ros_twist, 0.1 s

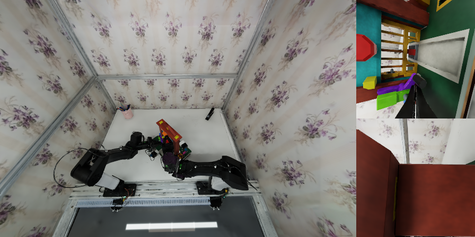R 239 -8 264, 99 14 0, 0 0 -100, 13. L 292 65 99, 34 -84 -41, -36 29 -89, 0. Camera -128 -71 883, 65 -1 -76, -2 -100 0

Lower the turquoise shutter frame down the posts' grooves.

right_twist: {linear: {x: 0.000, y: 0.003, z: -0.054}, angular: {x: 0.00, y: 0.00, z: 0.00}}
right_gripper: {position: 0.013}
left_twist: {linear: {x: 0.004, y: 0.001, z: -0.001}, angular: {x: 0.00, y: 0.00, z: 0.00}}
left_gripper: {position: 0.000}
